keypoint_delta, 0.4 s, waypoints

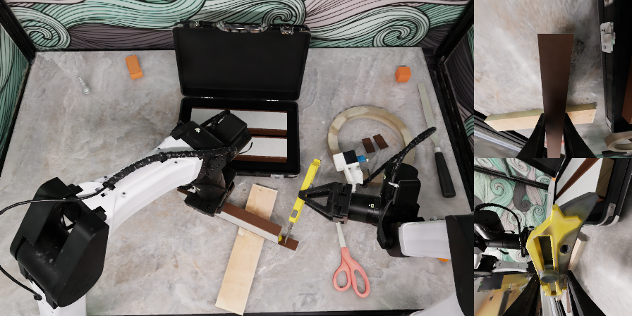R 145 751 284, -94 22 28, 26 96 12, 36. L -40 773 278, 10 99 -4, 45 -1 89, 22. Camera 840, 0 89 45, 100 0 0

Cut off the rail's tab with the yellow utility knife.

R499505500509534504490466495 L499504499487500481507500520
